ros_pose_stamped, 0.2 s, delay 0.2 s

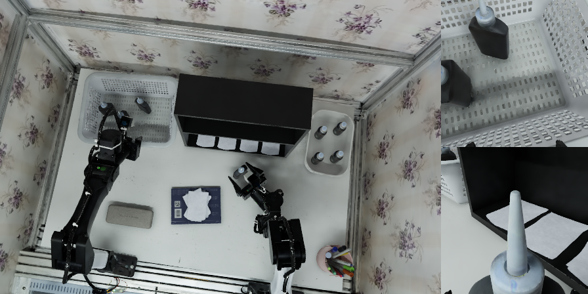R 406 -97 59, 63 76 -13, 77 -64 -1, 77. L 437 292 144, 68 -9 -73, -10 -99 3, 52. Camera 157 -62 1481, 22 4 -97, 20 -98 1
right_pose: {position: {x: 0.4059, y: -0.0965, z: 0.0592}, orientation: {x: -0.682, y: -0.317, z: -0.596, w: 0.282}}
right_gripper: {position: 0.0770}
left_pose: {position: {x: 0.4372, y: 0.2922, z: 0.1442}, orientation: {x: 0.930, y: -0.044, z: 0.365, w: 0.031}}
left_gripper: {position: 0.0520}

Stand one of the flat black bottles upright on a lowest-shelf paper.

right_pose: {position: {x: 0.4060, y: -0.0965, z: 0.0590}, orientation: {x: -0.682, y: -0.317, z: -0.595, w: 0.282}}
right_gripper: {position: 0.0776}
left_pose: {position: {x: 0.4615, y: 0.3439, z: 0.1352}, orientation: {x: 0.926, y: -0.024, z: 0.377, w: 0.018}}
left_gripper: {position: 0.0526}
